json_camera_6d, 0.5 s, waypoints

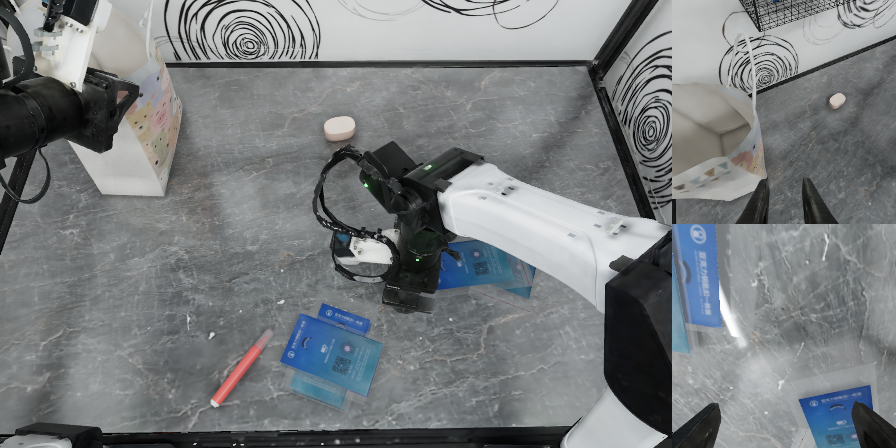R 107 80 702, -1 51 86, 20 -84 50, 91. L -245 -153 531, 27 -44 86, 92 39 -9, 24. Camera 721, 1 -47 -88
{"right": {"position": [0.107, 0.080, 0.702], "rotation": [-0.980, -0.176, 0.089, 0.197, -0.845, 0.498], "gripper": 0.091}, "left": {"position": [-0.245, -0.153, 0.531], "rotation": [0.292, -0.812, -0.506, 0.918, 0.386, -0.088], "gripper": 0.024}}

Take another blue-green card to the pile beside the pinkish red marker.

{"right": {"position": [0.218, 0.041, 0.735], "rotation": [-0.993, 0.100, -0.056, -0.115, -0.872, 0.475], "gripper": 0.092}, "left": {"position": [-0.123, -0.075, 0.574], "rotation": [0.647, -0.512, -0.564, 0.542, 0.830, -0.132], "gripper": 0.024}}
